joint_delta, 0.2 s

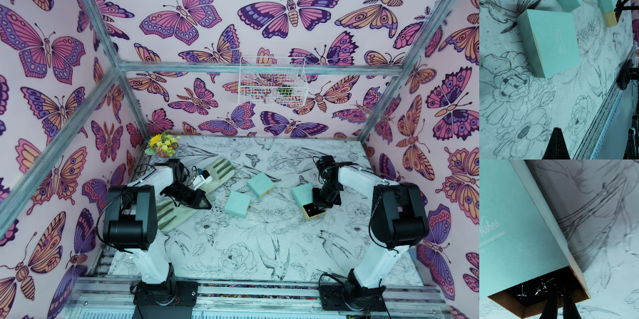R joints 8 106 69 -55 1 15, 315 -261 41, -3 -1 -100, -12 -99 2, 8. L joints 1 100 63 -61 45 31, 275 188 96, -8 -72 -69, -41 -61 68, 0. Camera -120 68 861, 64 1 -77, 2 -100 1

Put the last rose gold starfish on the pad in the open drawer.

R500494494516502501492
